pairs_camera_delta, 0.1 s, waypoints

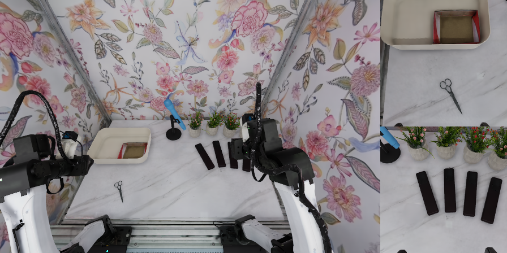R 191 68 583, -6 -7 100, 100 -4 5, 61. L -412 138 586, -3 9 100, 100 0 3, 61. Camera 870, 0 -68 -73

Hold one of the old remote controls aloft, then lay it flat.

R: position x=+7 y=+26 z=-3 rotation rx=-6.5 ry=+1.7 rz=+0.1 grip=-1 | L: position x=+7 y=+9 z=-3 rotation rx=-1.1 ry=+2.3 rz=+0.2 grip=-1
